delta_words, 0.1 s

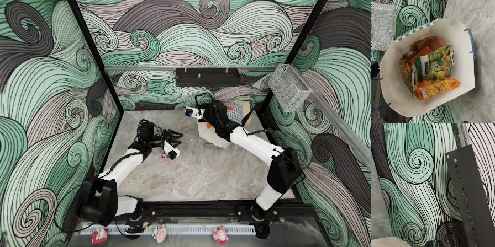R 67 553 603, -46 21 86, 24 -91 35, 4. L -27 646 454, 90 27 33, -21 95 -22, 45. Camera 887, 0 76 65, 100 0 0

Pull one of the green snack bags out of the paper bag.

R right 1 near 1 tipnear 1 close 4 L right 0 close 1
